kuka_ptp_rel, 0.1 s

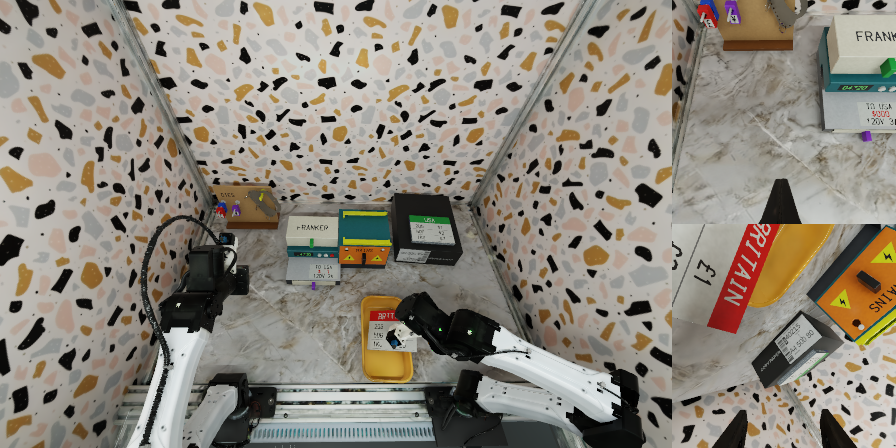R joints 58 57 51 -60 40 -75, 201 -181 191, 71 -7 -70, 59 60 54, 50. L joints 0 53 59 -51 0 0, 268 305 248, 71 0 -71, 0 -100 0, 0. Camera -100 59 905, 63 -2 -78, -1 -100 2

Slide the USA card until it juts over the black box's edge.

R: PTP_REL {A1 -3.80, A2 1.11, A3 0.76, A4 1.29, A5 -2.06, A6 0.74}
R: GRIP(50.2)
